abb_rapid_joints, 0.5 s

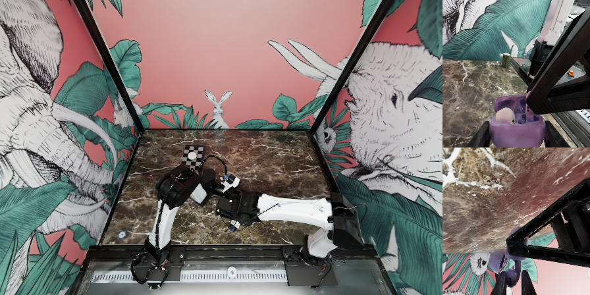R joints 73 94 71 -68 41 -69, 188 -62 151, 62 -20 -75, 53 82 22, 13. L joints -35 123 43 78 77 -8, 210 -49 113, -38 -92 0, -91 38 18, 49. Camera -121 62 880, 63 -1 -77, -1 -100 1
T_ROB_R: MoveAbsJ [72.9,94.2,71.3,-68.0,41.1,-68.8], vmax, fine, tool0;
T_ROB_R: g_MoveTo 12.9;
T_ROB_L: MoveAbsJ [-35.0,123.2,42.6,78.2,76.6,-7.8], vmax, fine, tool0;
T_ROB_L: g_MoveTo 48.9;

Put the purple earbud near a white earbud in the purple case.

T_ROB_R: MoveAbsJ [73.2,94.0,71.8,-69.2,42.5,-68.2], vmax, fine, tool0;
T_ROB_R: g_MoveTo 9.0;
T_ROB_L: MoveAbsJ [-35.0,122.9,42.1,78.0,76.0,-7.9], vmax, fine, tool0;
T_ROB_L: g_MoveTo 7.3;
